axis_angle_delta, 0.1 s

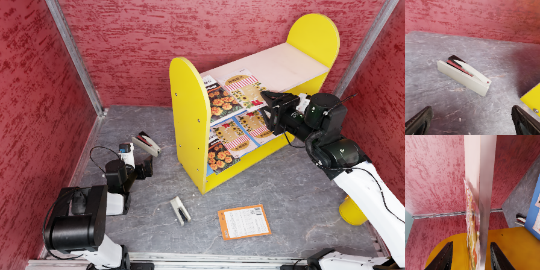R 368 -115 422, 84 52 -16, -14 -8 -99, 41. L 388 305 94, 94 -13 -32, -8 -99 15, 88. Camera -133 64 871, 64 -1 -77, 1 -100 2

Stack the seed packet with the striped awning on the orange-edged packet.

right position: 0.0 0.0 0.3; rotation: -0.48 0.41 -0.77 0.1; gripper: 1.8
left position: 0.0 0.0 0.0
